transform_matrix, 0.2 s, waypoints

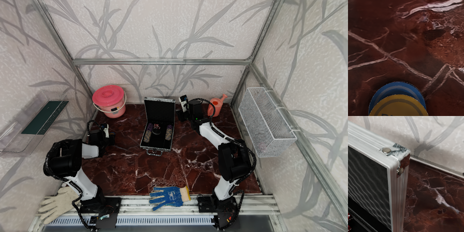R 485 -122 212, 78 43 -45, 48 -88 -1, 57. L 408 364 26, 79 7 -61, 9 -100 0, 46. Camera -123 -73 886, 64 -1 -77, -1 -100 0
right matrix: 0.398 0.475 0.785 0.485 0.208 -0.880 0.427 -0.122 0.893 -0.007 -0.449 0.212; gripper: 0.057
left matrix: 0.606 0.088 0.791 0.408 0.054 -0.996 0.070 0.364 0.794 0.000 -0.608 0.026; gripper: 0.046

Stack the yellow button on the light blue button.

right matrix: 0.399 0.475 0.784 0.485 0.207 -0.880 0.428 -0.121 0.893 -0.008 -0.449 0.212; gripper: 0.056
left matrix: 0.588 0.088 0.804 0.420 0.052 -0.996 0.071 0.366 0.807 0.000 -0.590 0.029; gripper: 0.042
